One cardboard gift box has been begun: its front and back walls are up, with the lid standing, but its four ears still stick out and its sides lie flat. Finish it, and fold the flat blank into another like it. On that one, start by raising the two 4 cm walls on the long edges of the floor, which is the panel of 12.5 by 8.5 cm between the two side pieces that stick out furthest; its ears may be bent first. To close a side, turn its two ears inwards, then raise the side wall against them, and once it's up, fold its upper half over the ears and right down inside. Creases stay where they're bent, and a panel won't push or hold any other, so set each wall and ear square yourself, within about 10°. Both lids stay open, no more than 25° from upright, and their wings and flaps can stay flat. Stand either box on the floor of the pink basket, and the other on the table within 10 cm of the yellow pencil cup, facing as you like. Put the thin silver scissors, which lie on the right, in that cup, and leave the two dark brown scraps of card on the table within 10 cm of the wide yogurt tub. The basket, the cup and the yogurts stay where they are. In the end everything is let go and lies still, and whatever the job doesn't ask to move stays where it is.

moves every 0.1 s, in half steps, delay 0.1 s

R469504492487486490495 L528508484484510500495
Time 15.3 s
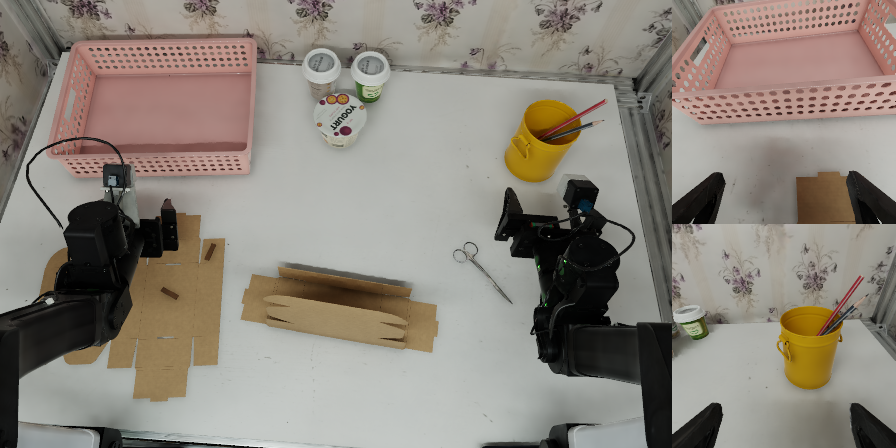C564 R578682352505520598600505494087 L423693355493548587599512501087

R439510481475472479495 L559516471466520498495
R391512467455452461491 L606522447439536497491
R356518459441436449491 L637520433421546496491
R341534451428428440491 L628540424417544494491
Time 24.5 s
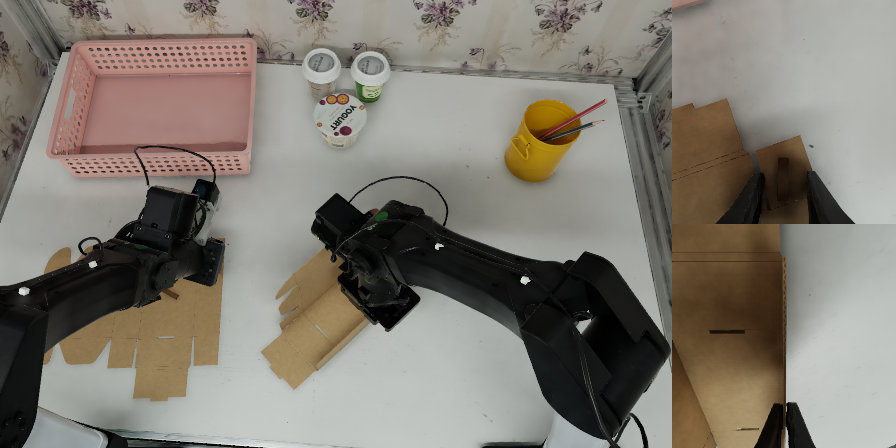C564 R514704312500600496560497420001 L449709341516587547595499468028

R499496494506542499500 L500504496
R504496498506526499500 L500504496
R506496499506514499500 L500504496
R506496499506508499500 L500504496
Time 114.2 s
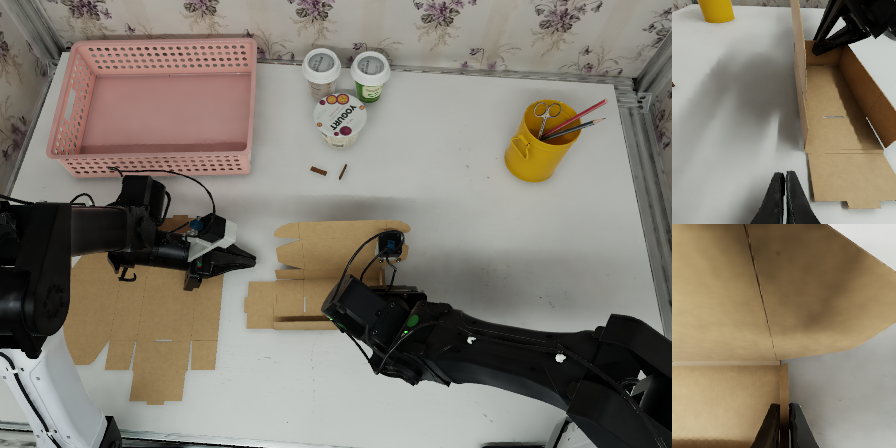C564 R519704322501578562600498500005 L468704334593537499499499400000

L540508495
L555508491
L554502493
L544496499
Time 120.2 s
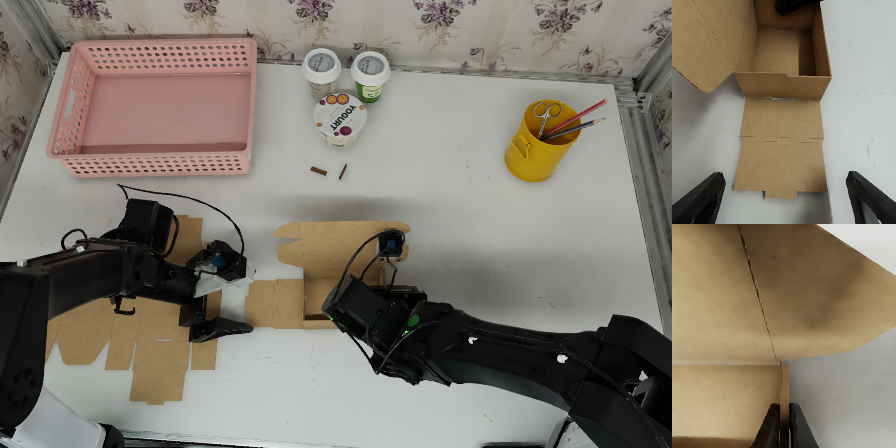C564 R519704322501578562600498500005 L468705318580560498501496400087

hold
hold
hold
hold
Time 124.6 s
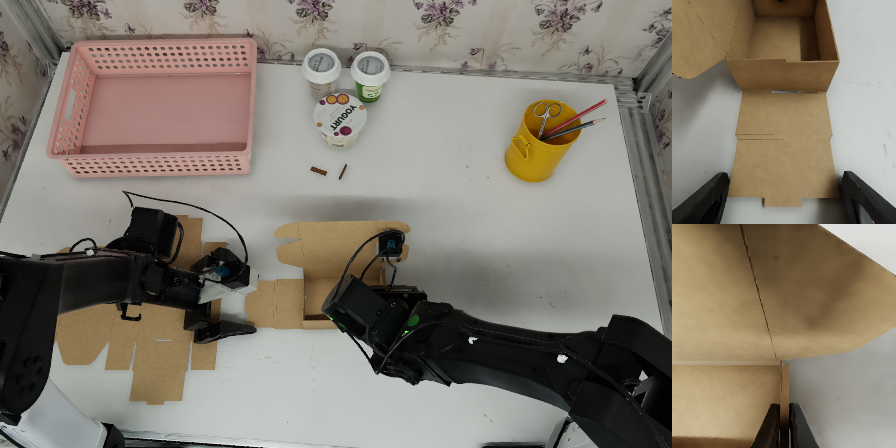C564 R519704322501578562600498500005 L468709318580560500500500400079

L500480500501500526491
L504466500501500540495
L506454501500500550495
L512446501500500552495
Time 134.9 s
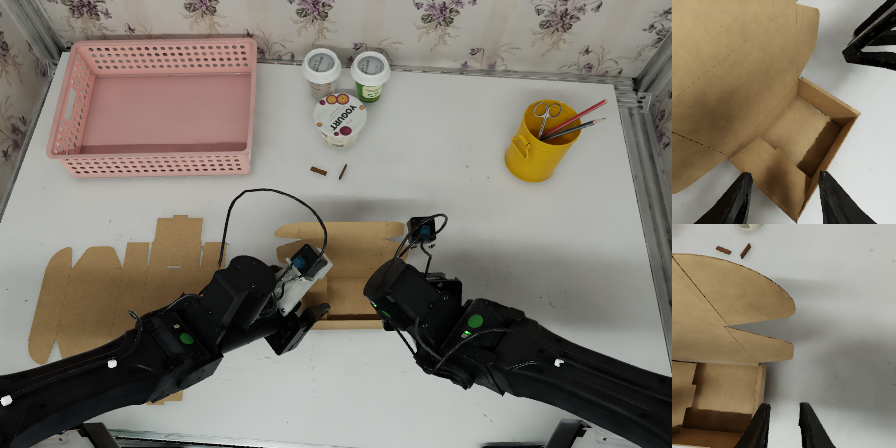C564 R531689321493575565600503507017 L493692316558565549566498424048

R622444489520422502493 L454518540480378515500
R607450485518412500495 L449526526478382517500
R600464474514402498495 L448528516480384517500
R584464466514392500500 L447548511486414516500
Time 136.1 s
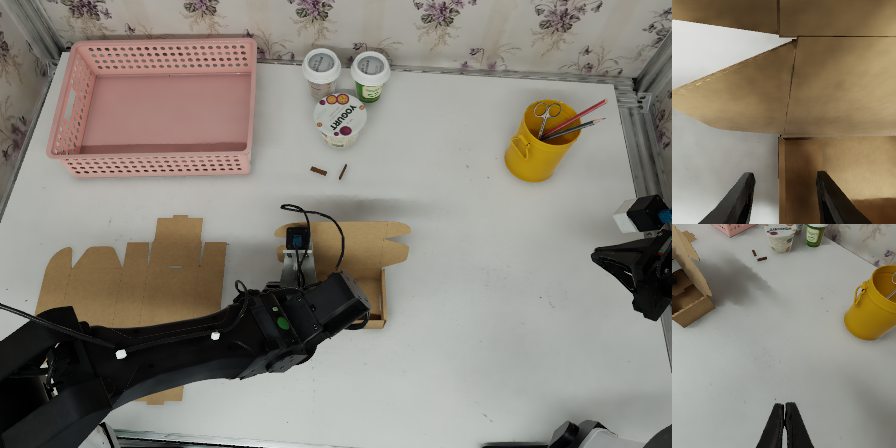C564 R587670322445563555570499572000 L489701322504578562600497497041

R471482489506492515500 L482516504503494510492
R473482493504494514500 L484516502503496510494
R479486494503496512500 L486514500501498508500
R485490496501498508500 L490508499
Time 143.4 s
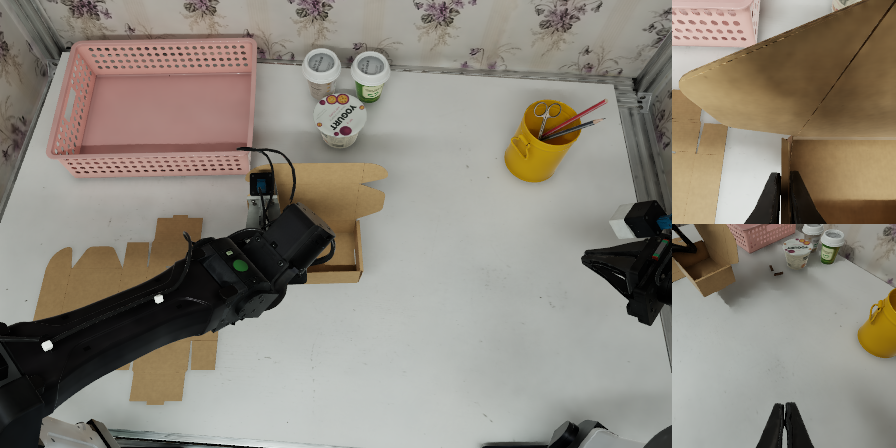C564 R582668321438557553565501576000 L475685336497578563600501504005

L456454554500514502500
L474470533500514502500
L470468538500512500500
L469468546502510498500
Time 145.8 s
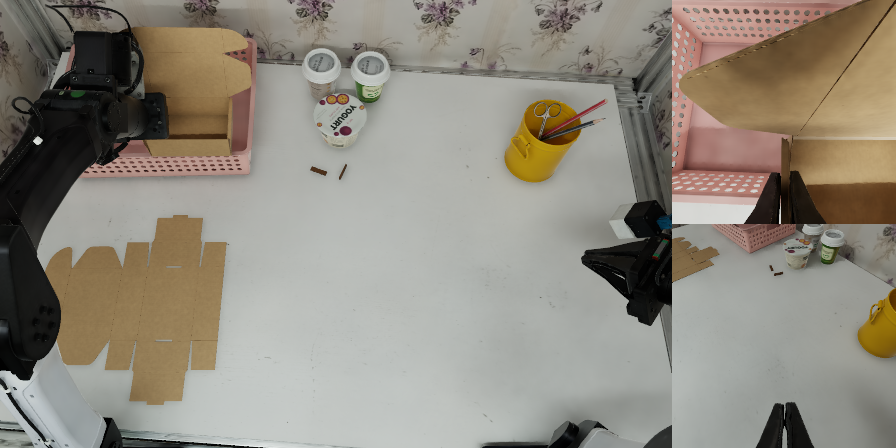C564 R582668321438557553565501576000 L426678386497580560600501504005

L462526565508508497500
L470522554508508497500
L470532548506506499500
L472536550508508499500
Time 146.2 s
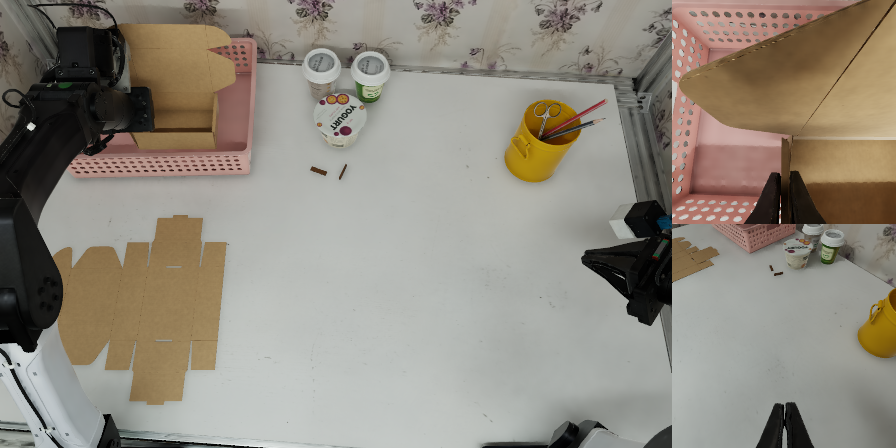C564 R582668321438557553565501576000 L418684393497580560600501504005

L469540556510508499500
L470548550508508497500
L473546542508506497500
L485536538510506499500
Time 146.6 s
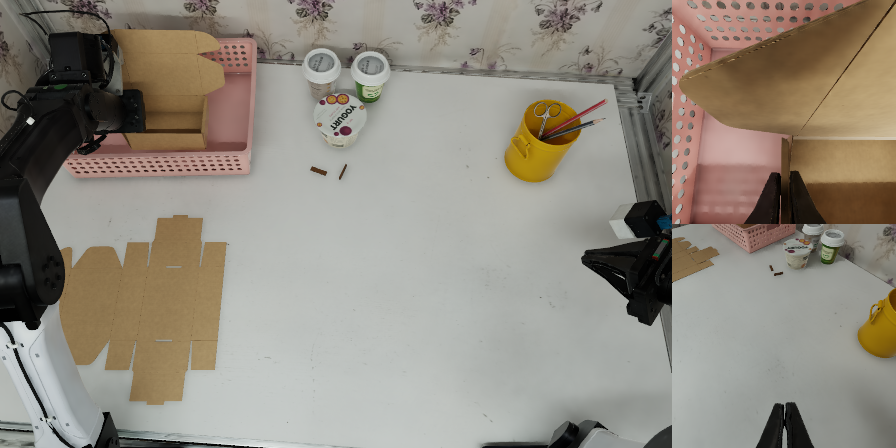C564 R582668321438557553565501576000 L413692398498580559600501503005

L500518530510508499500
L503514528510508499500
L503512526510506499500
L499516524510504499500
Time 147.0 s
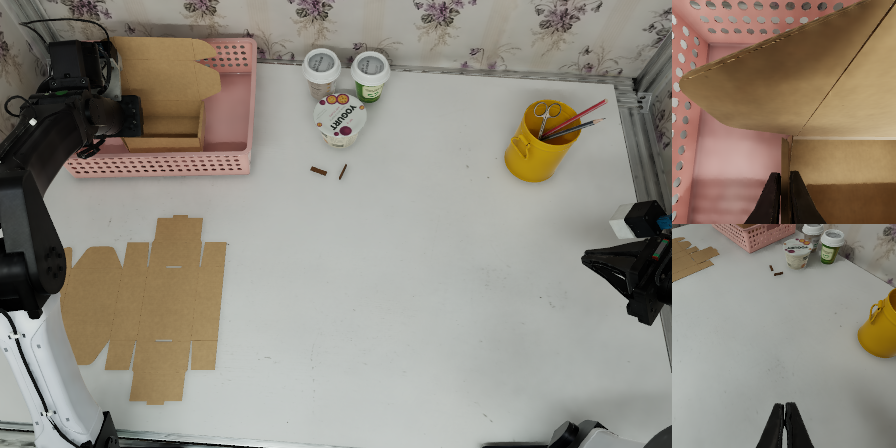C564 R582668321438557553565501576000 L410697400498580560600501502005

L500514520508504497500
L504514518506504503500
L508516513505506507500
L510518513506506513500
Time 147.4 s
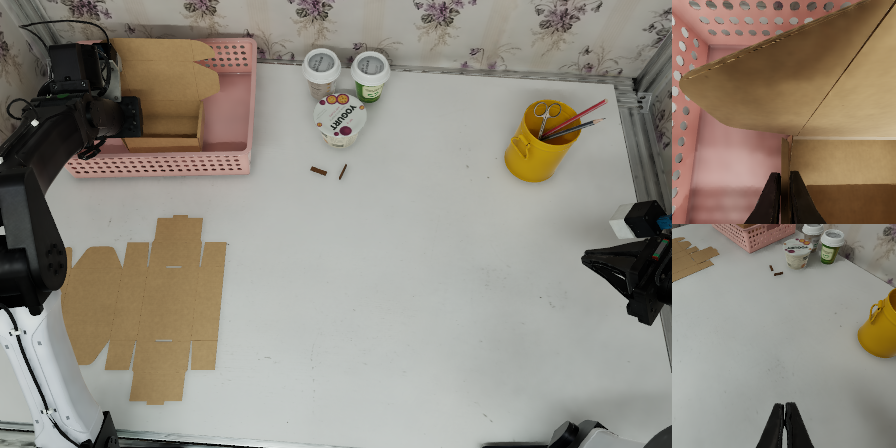C564 R582668321438557553565501576000 L410698402498579561600501502005

L509524511504504516500
L511530507502502518500
L514532502502504514500
L512530501499502510500
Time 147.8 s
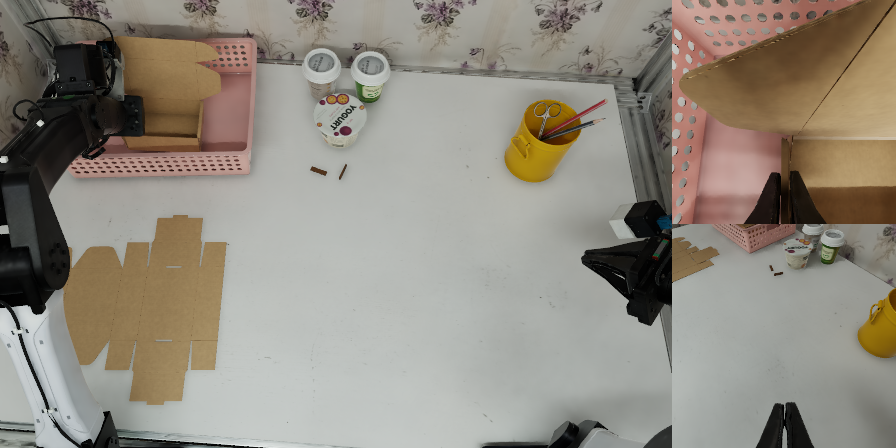C564 R582668321438557553565501576000 L410699403493578563600508501005

L508524501
L506522501
L506520501
L506520501
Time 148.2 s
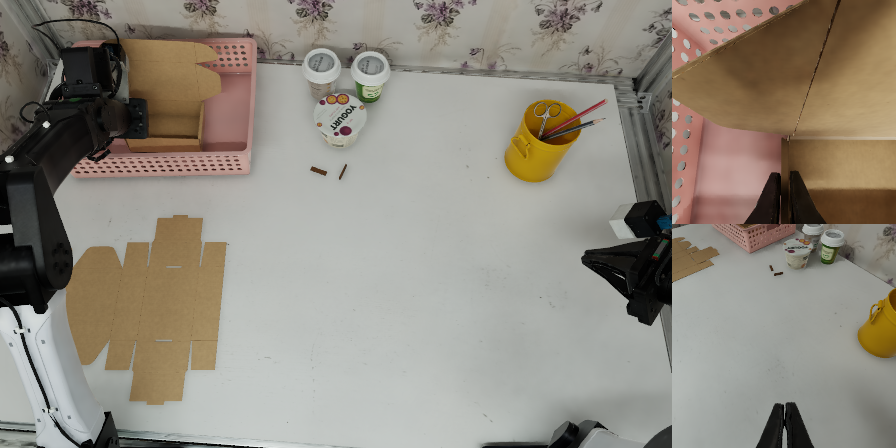C564 R582668321438557553565501576000 L410700403492578563600509501005

L508518499
L506514499
L506508497
L504502500
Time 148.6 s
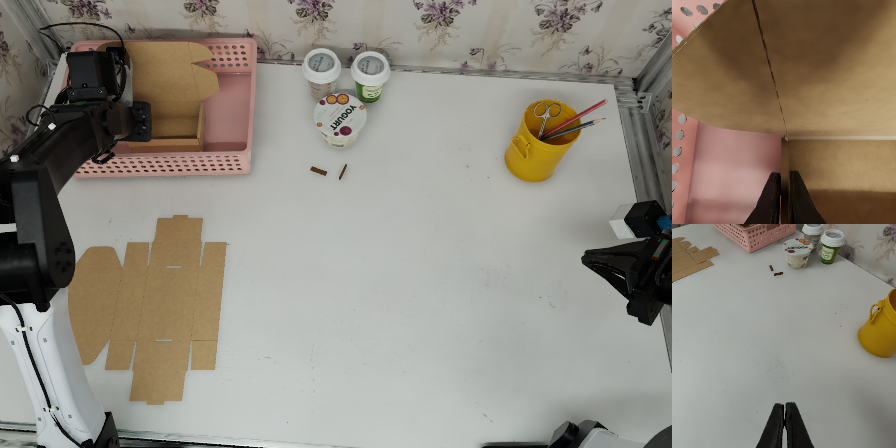C564 R582668321438557553565501576000 L410702403491577563599511501005

hold
hold
hold
L502498498500502498522
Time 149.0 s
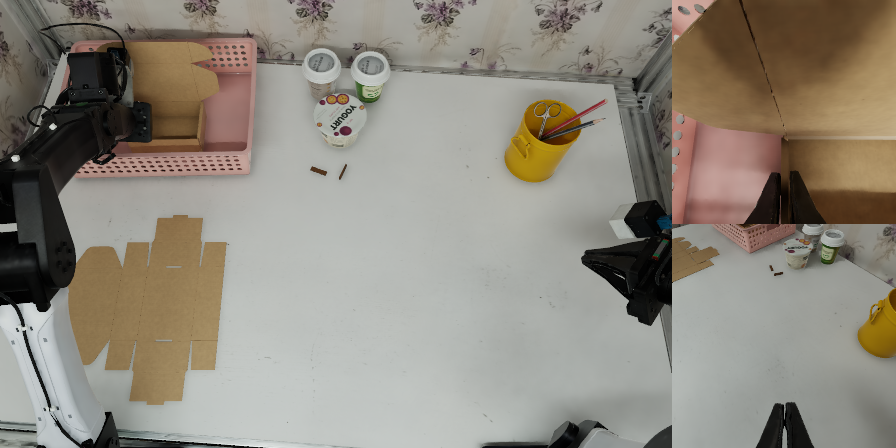C564 R582668321438557553565501576000 L410702403491577563599511501005

L502496498500502498522
L502482498500502498514
L500468498
L501442494
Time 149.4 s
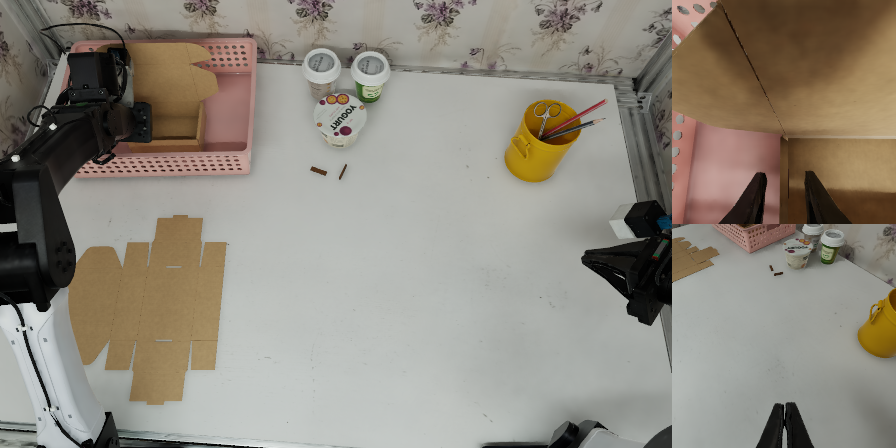C564 R582668321438557553565501576000 L410702403491578562599511501026

L501414492
L504382481506500499524
L506358469510500499524
L507344459512500499513
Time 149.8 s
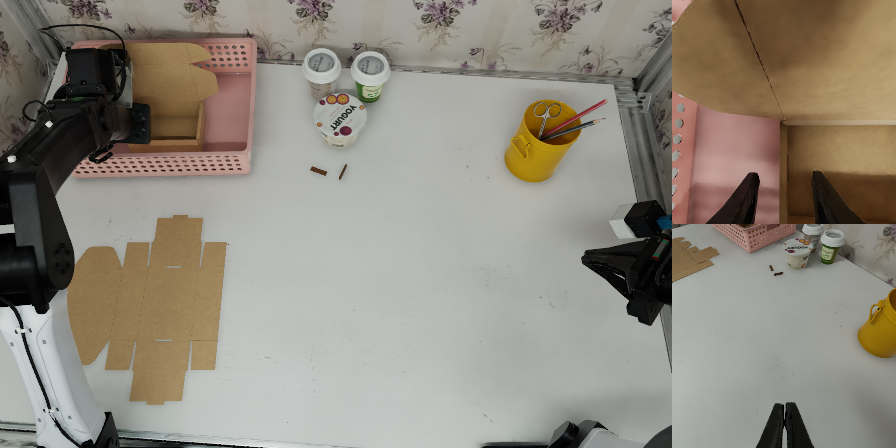C564 R582668321438557553565501576000 L411699400491581559599511500043

L508350451510500499500
L507400459
L504448469
L503480477
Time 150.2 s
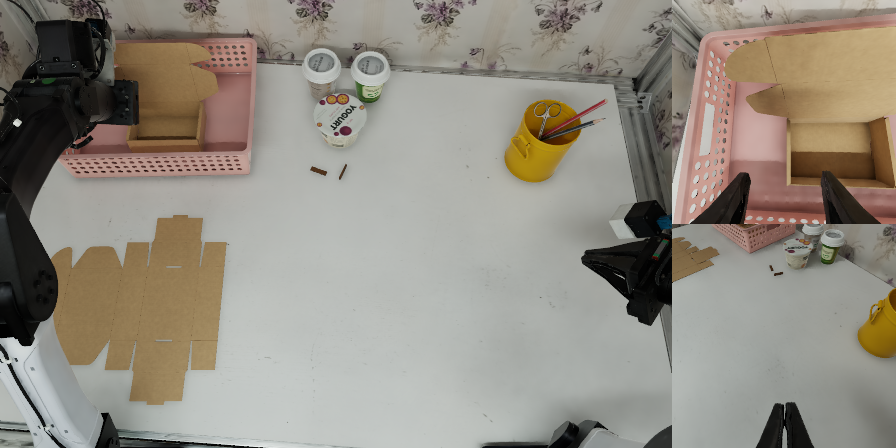C564 R582668321438557553565501576000 L412680396491577564599512500050

L500486484
L501482488
L501478492
L500476496
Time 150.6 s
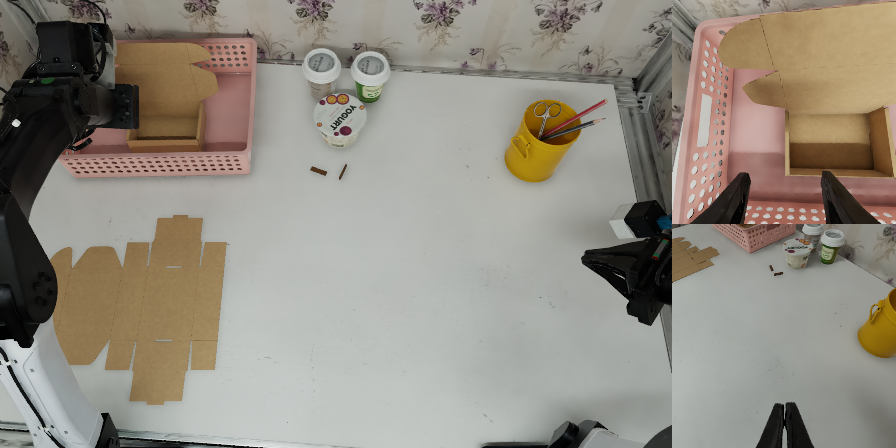C564 R582668321438557553565501576000 L412681394491579561599512500050

L500476500506498499500
L500482502
L500494502
hold
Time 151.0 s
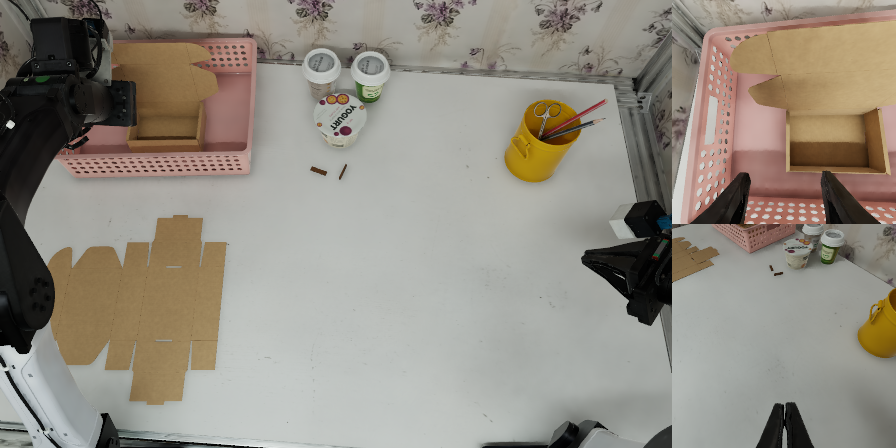C564 R582668321438557553565501576000 L412678393491578562599511500050

hold
hold
hold
hold
hold
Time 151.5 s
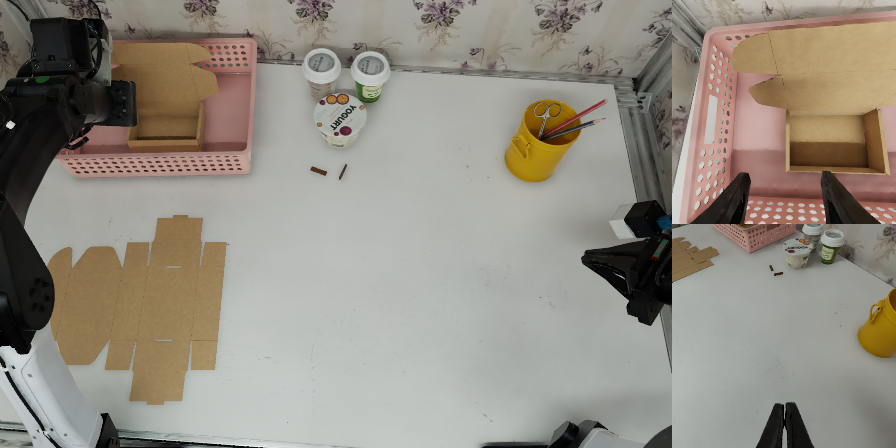C564 R582668321438557553565501576000 L412678393491578562599511501050

hold
hold
hold
hold
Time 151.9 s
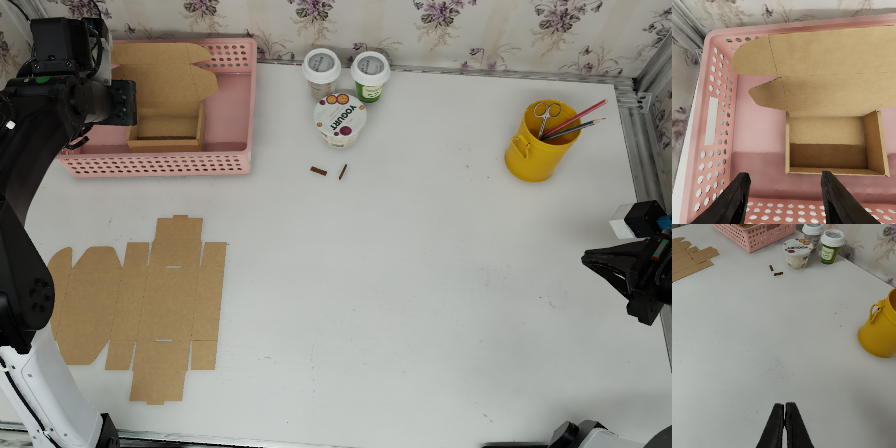C564 R582668321438557553565501576000 L412678394491577563599511501050

L502504484498500498538
L504504467496500498538
L509504439492500499520
L514492420492502497500
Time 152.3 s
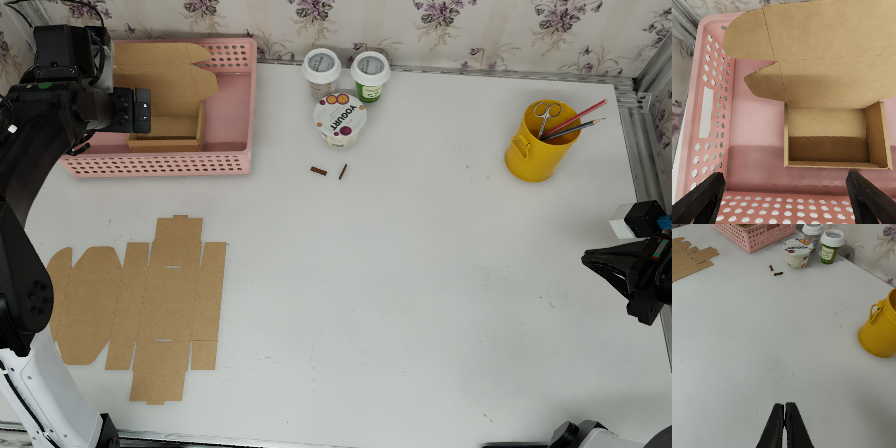C564 R582668321438557553565501576000 L412681390491579560599511500087

L521490395490502497500
L525498374485500496500
L531514355479500494500
L532524347477500495500
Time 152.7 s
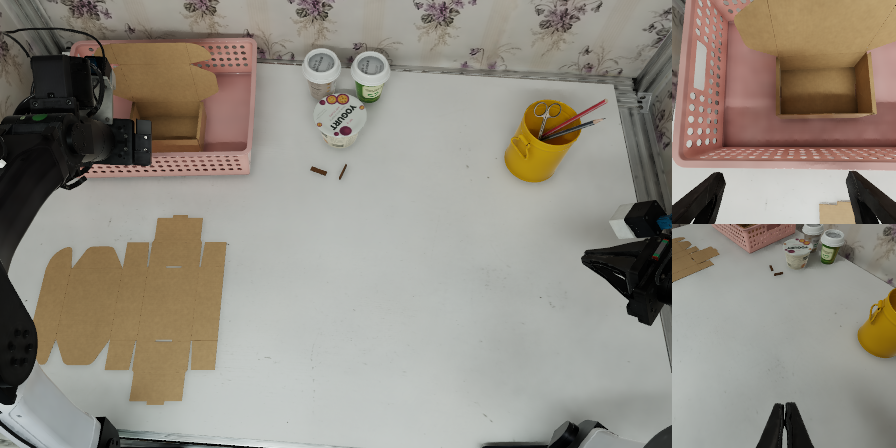C564 R582668321438557553565501576000 L416680373492582556600510499087

L531532341475500493500
L531536339473498493500
L531538341473498493500
L533542339471498493500
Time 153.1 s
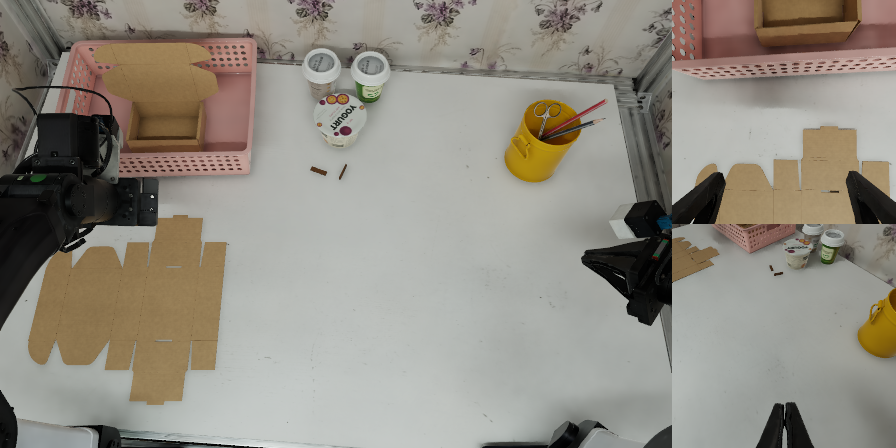C564 R582668321438557553565501576000 L421684348495588547600507498087

L532546337471498493500
L530548335469498494500
L528552333469498496500
L528554333467496496500
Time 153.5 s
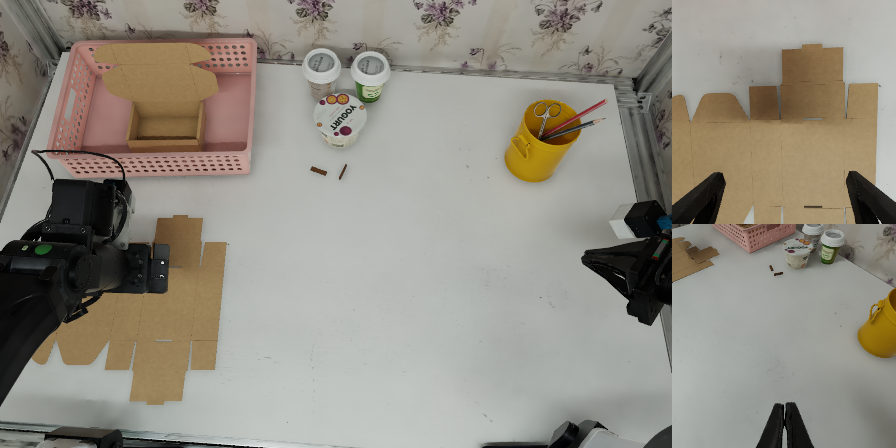C564 R582668321438557553565501576000 L427691321498593537600504496087

L526560332465496496500
L524562330463494496500
L516560351465492496500
L508556370468490498500
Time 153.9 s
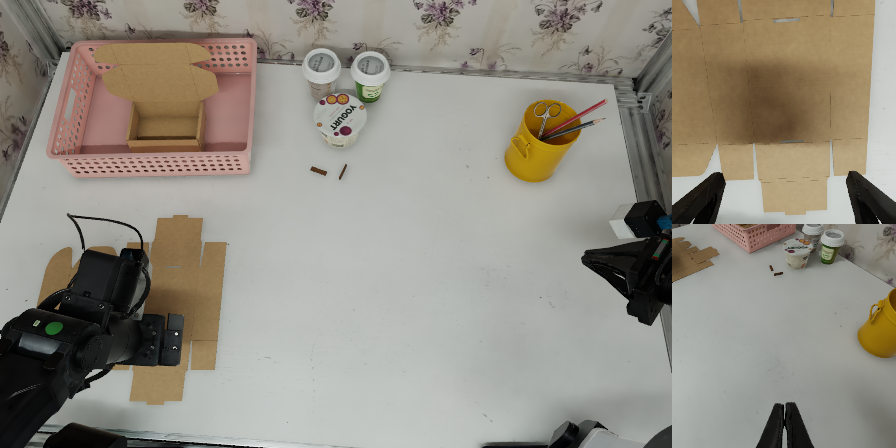C564 R582668321438557553565501576000 L433699297502596527600500492087

L500538415474488501500
L495522446480490502500
L490508471486492504500
L489506479488494503500
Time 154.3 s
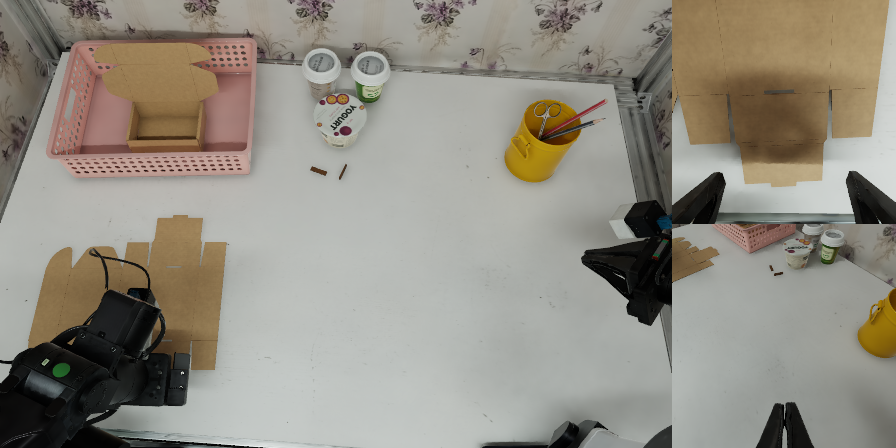C564 R582668321438557553565501576000 L434703290503597522600498495087

L492506481488496503500
L492506481488498503500
L492506483490498503500
L494504487492500503500
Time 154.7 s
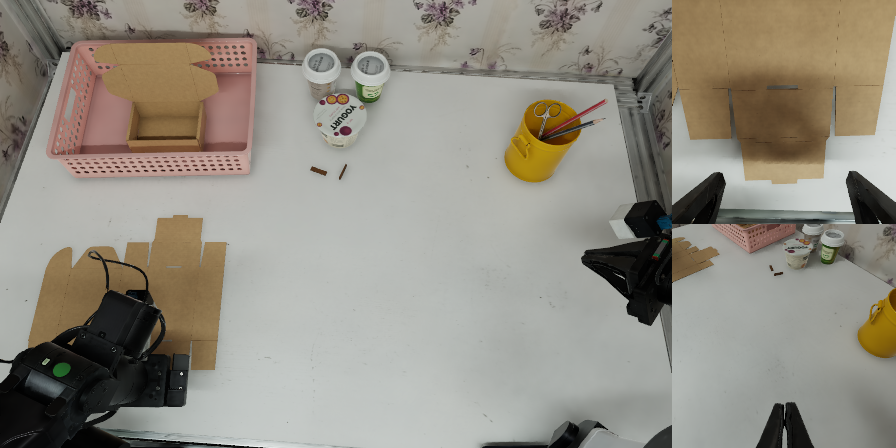C564 R582668321438557553565501576000 L434703289502598520600498496087

L497502492
hold
hold
hold
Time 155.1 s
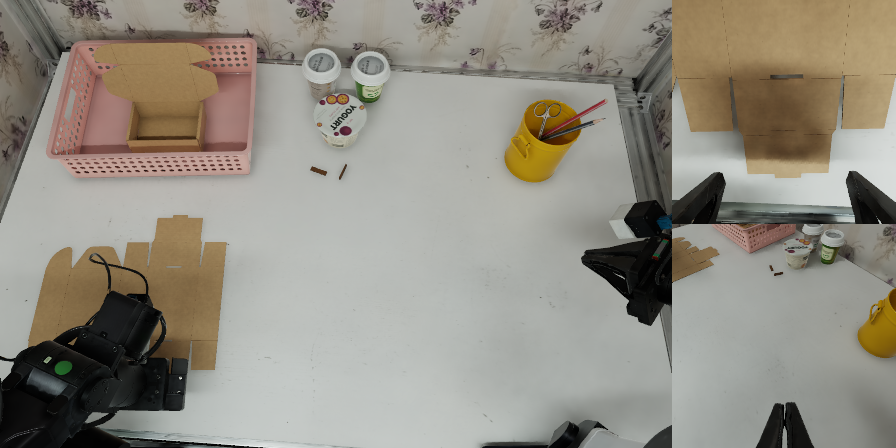C564 R582668321438557553565501576000 L433704287501599517600500497087

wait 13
L502508504502498500500
L502518504502496500500
L502524502502494500500
L502530498500494502500
L502522498
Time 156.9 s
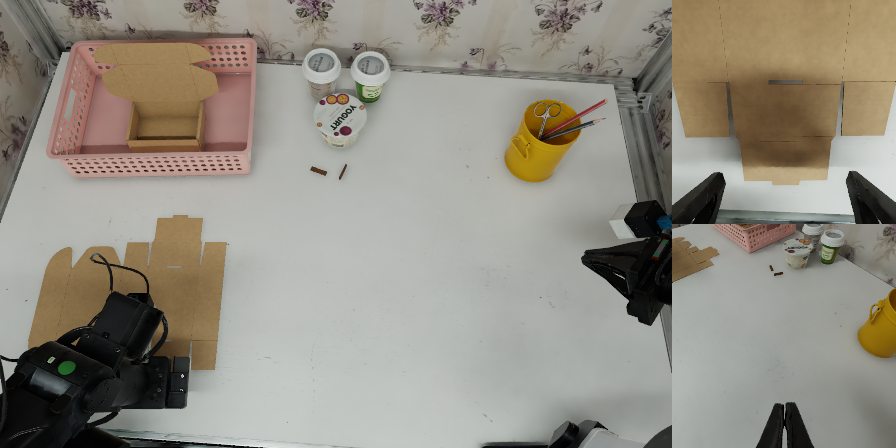C564 R582668321438557553565501576000 L434705288501598518600499498087

L500520500
L496520502
L494524501
L494522499
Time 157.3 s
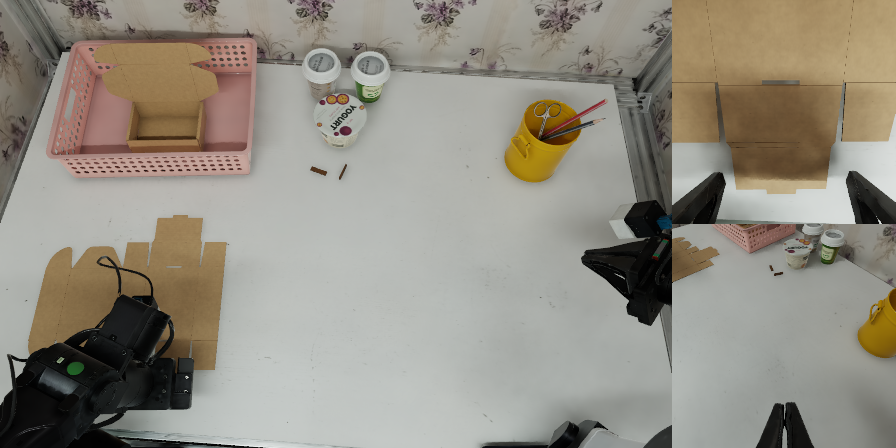C564 R582668321438557553565501576000 L434708288502598518600498499087

L494516499
L494510499
L494508499
L492508497
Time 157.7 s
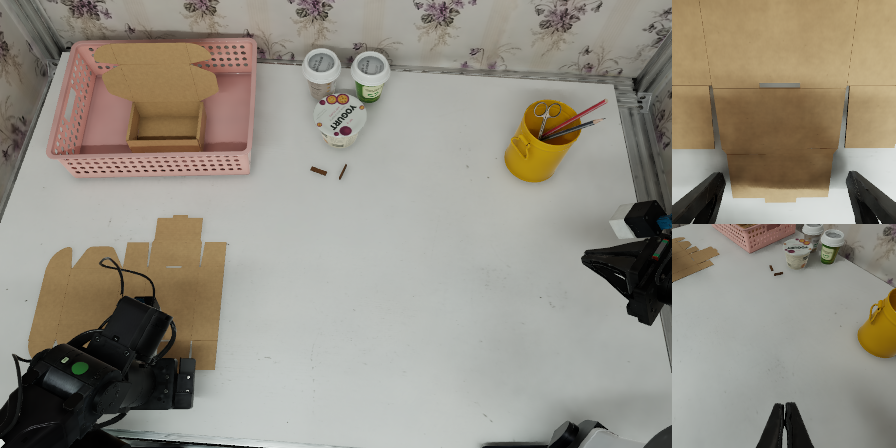C564 R582668321438557553565501576000 L435709288502598518600498499087

L492508497
L494504497
L496502498
hold
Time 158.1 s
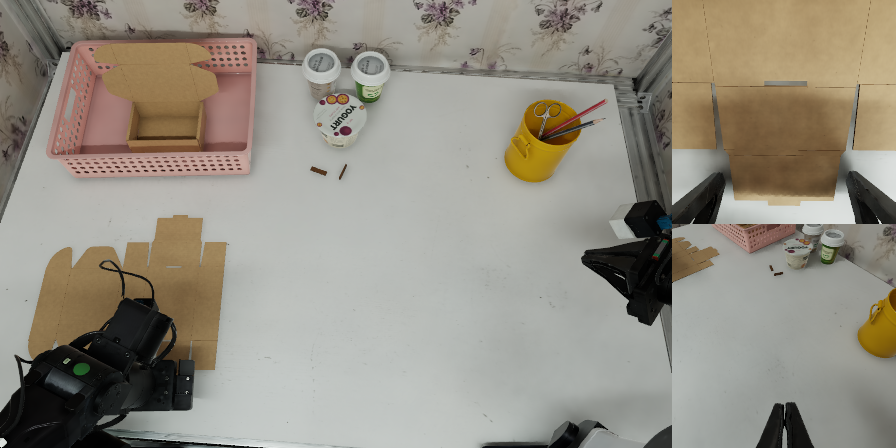C564 R582668321438557553565501576000 L434710288500598518600500500087

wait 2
L500502500
L500504500
L500504498
hold
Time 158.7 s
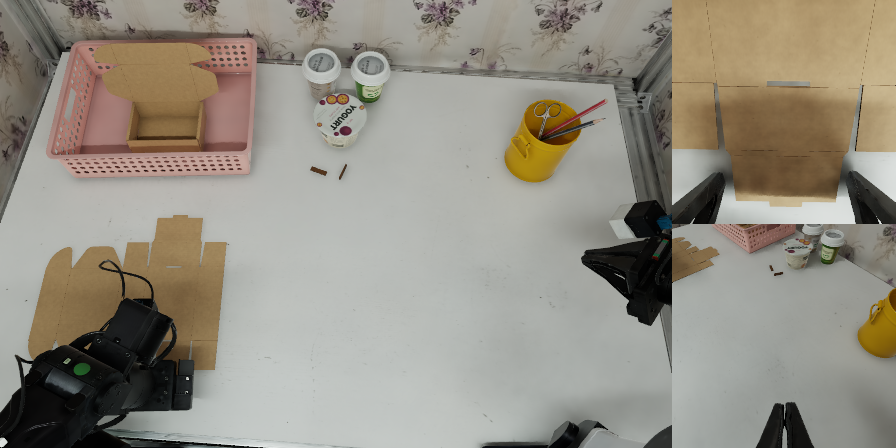C564 R582668321438557553565501576000 L434710288500598518600500500087

hold
hold
L502502500500500498500
L502502500499500494500
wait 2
L504502498
L504502498
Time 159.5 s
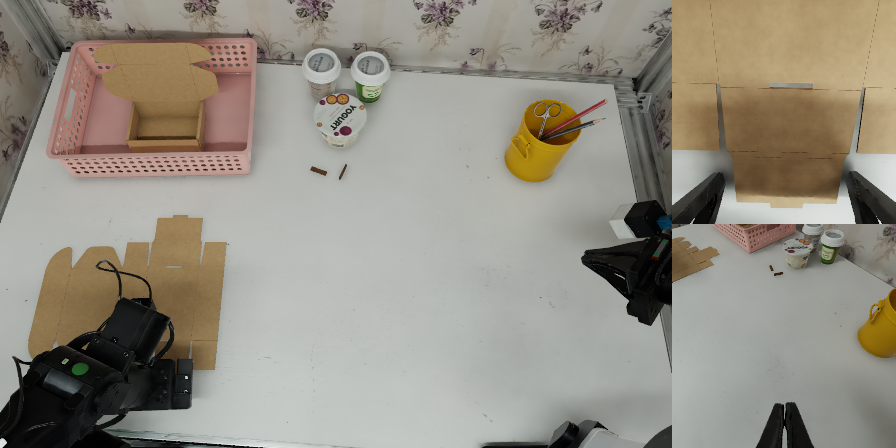C564 R582668321438557553565501576000 L433710288500598518600500501087

L504502498
L502502498
L502502498
L504502498
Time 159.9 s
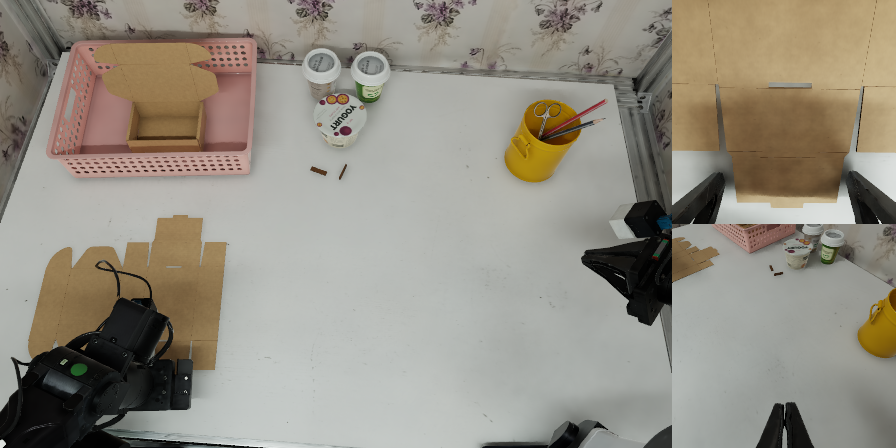C564 R582668321438557553565501576000 L433710288501598518600499500087

L502502498
L502502498
L502502498500500500500
L502502498500500502500
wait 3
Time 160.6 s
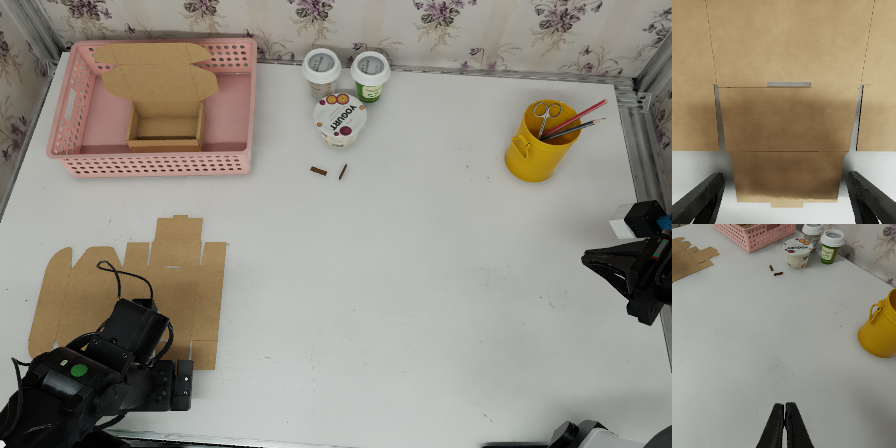C564 R582668321438557553565501576000 L433710288501598518600500499087

hold
hold
L500502500498498502500
hold
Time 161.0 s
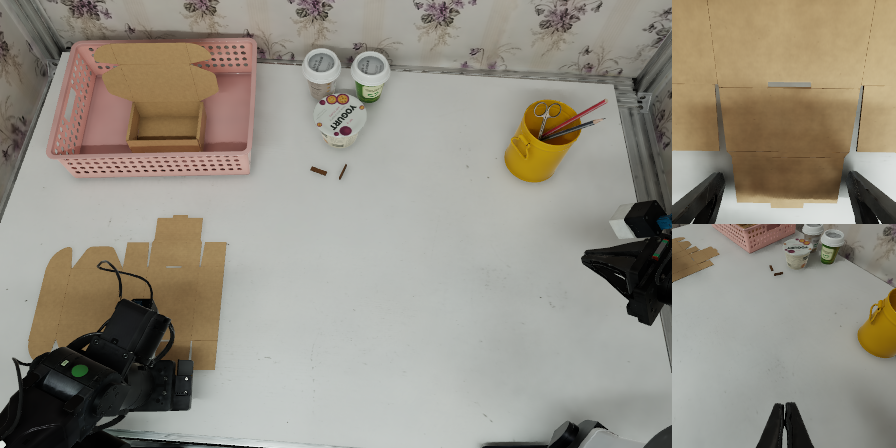C564 R582668321438557553565501576000 L433710288500598519600500500087

hold
hold
hold
L500500500498500502495
L500498502498500500495
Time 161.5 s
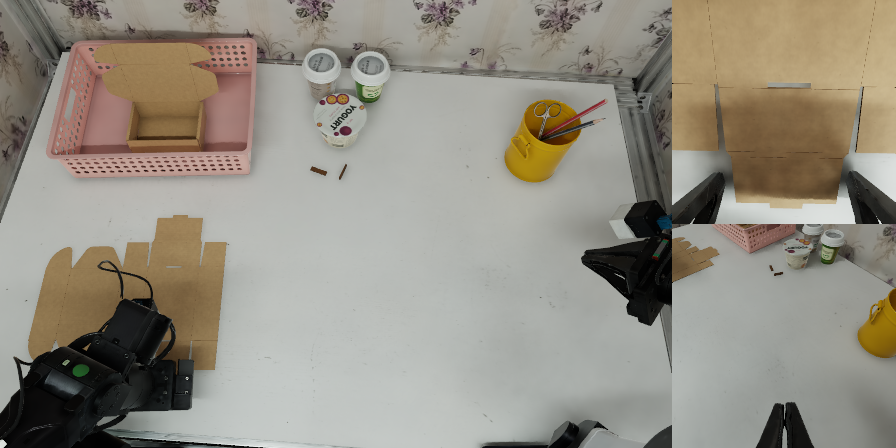C564 R582668321438557553565501576000 L434710288500598519600500500086

L500498502498500500491
L498498502498500500491
L500498500498502502491
L498498500498502502491
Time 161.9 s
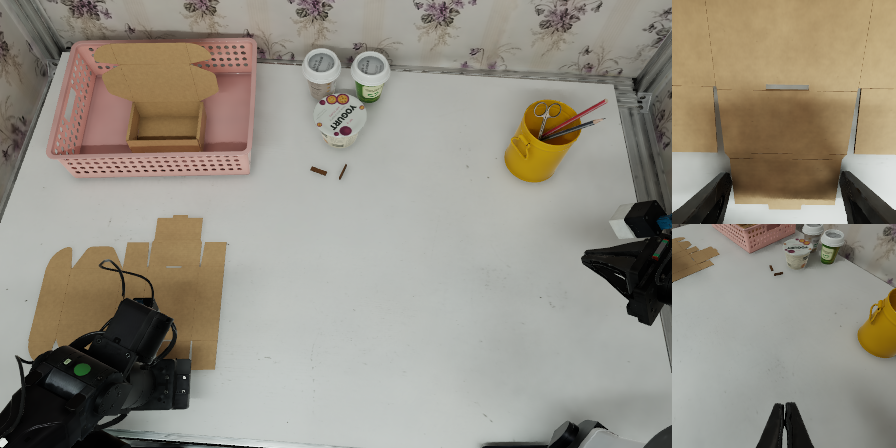C564 R582668321438557553565501576000 L434710288500598519600500500076

L498494500488500501495
L498490500478500501495
L500486502468502500495
L500482504464504500506
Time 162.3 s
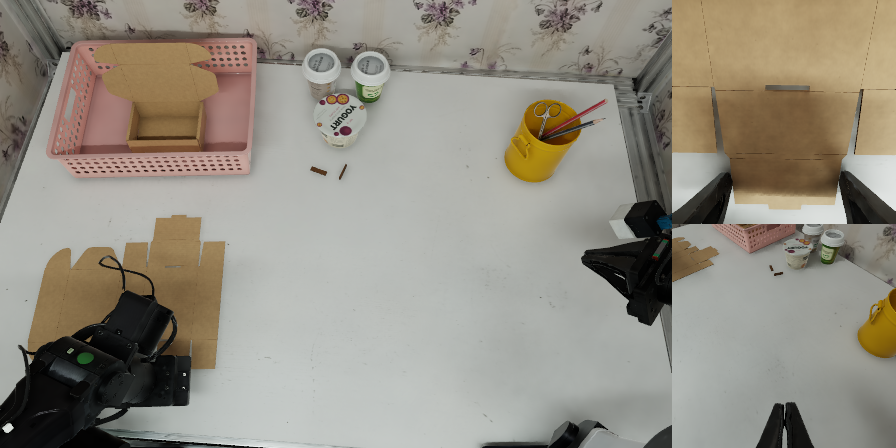C564 R582668321438557553565501576000 L434710288500599510600500502076

L500478504464504500500
L500476504464506498500
L500480502476506499500
L500482502488506497500
